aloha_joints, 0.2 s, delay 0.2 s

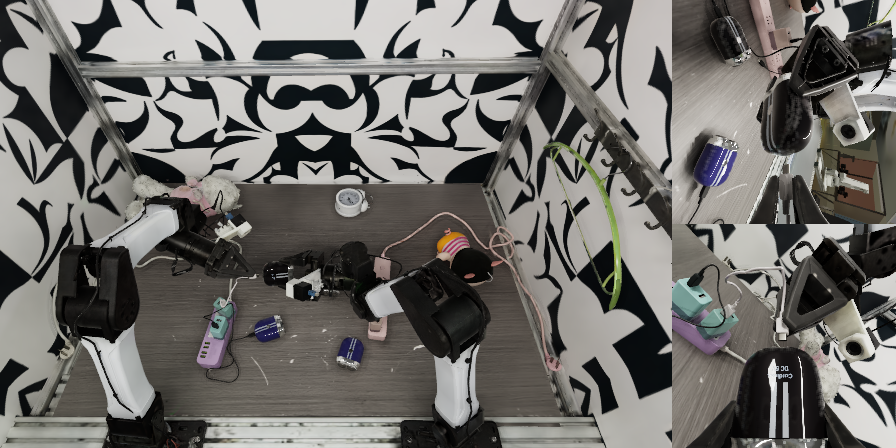R joints 34 111 48 55 -47 -58, 322 52 142, 17 98 -12, 62 -2 78, 57. L joints -4 114 88 -83 63 34, 306 129 168, -24 -88 -41, -27 -34 90, 8. Camera -132 -67 891, 63 0 -78, 0 -100 0
[-0.061, 1.984, 1.528, -1.455, 1.099, 0.591, 0.08, 0.585, 1.945, 0.833, 0.954, -0.812, -1.015, 0.59]

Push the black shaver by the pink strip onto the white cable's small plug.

[-0.056, 1.986, 1.529, -1.486, 1.072, 0.616, 0.00, 0.593, 1.959, 0.838, 0.950, -0.805, -1.013, 0.16]
